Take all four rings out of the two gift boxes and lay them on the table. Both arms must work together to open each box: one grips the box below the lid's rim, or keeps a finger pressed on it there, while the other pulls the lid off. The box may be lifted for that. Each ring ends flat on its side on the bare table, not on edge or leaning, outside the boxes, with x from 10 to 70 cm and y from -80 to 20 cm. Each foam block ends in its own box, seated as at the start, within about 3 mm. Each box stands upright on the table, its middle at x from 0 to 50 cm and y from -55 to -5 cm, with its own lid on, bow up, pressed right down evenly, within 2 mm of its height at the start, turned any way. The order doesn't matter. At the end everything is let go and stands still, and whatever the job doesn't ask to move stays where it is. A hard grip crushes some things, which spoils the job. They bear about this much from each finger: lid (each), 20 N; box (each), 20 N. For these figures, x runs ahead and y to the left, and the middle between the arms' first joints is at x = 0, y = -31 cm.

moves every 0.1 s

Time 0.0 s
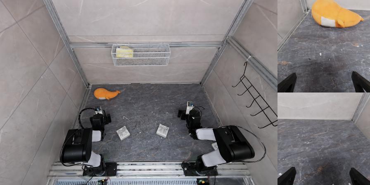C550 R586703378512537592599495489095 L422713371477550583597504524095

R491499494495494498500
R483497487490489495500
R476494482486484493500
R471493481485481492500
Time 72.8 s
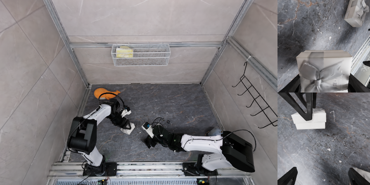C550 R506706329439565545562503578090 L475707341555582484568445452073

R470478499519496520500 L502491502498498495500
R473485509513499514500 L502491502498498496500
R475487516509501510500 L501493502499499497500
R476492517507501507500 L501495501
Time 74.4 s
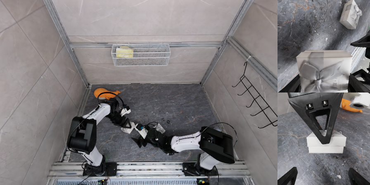C550 R490704332427546550557500582090 L476705342559579483567441455073

R494496507503500503500
R495496506502500502500
R496496503
R497496502
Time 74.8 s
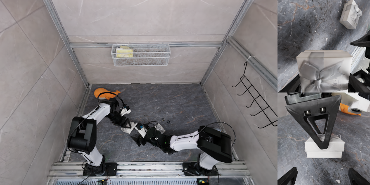C550 R489703334426543552557500582090 L476705342559579483567441455073

R499500500
R501502500
R501503500
R501502499
R501502499
R501502499
R501502499
R501502499
R501502499
hold
R494505505
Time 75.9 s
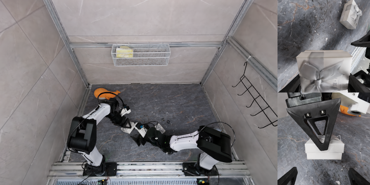C550 R488703334426543552557500582090 L476705342559579483567441455073

R489508509
R486509512501500500500
R486504511
R487499510502500503500
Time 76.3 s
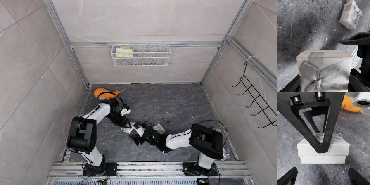C550 R486708337428546552558499582090 L476705342559579483567441455073

R487495508502499504500
R488495508502499504500
R490496507502499503500
R490498507502499503495
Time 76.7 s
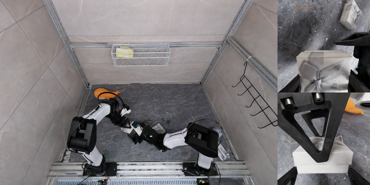C550 R483709339427544552558499582089 L476705342559579483567441455073

R490498506501499502495
R492497505501499502495
R494496503
R497496502
